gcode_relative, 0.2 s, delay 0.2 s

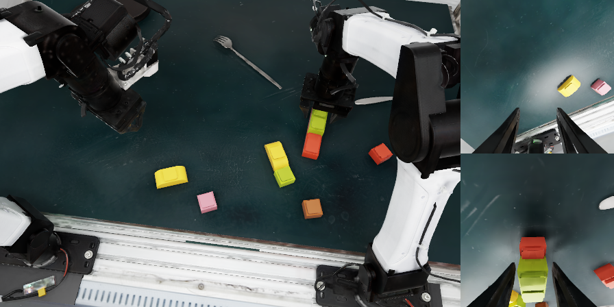R 349 -201 32, -4 -2 -100, -15 -99 2, 51. L 230 175 134, 16 -9 -98, -49 -87 0, 54. Camera -106 -56 700, 45 5 -89, 12 -99 1

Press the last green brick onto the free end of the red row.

T1 G91 G1 X-22.5 Y9.9 Z51.5 A1.1 B-5.1 C5.9 S51.7
T2 G91 G1 X0.0 Y0.0 Z0.0 A0.0 B0.0 C0.0 S53.6
